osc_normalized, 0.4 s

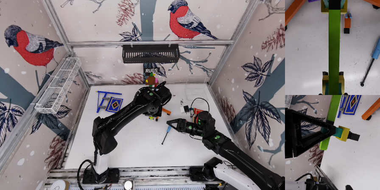R 214 -86 229, 41 87 -28, 25 -40 -88, 26. L 287 6 218, 31 -4 -95, -18 -98 -2, 17. Camera -126 65 876, 65 -1 -76, -2 -100 -1

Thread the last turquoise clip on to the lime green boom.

[0.000, 0.000, 0.000, 0.000, 0.000, 0.000, 0.43, 0.015, 0.050, -0.006, 0.000, 0.006, -0.075, 1.00]
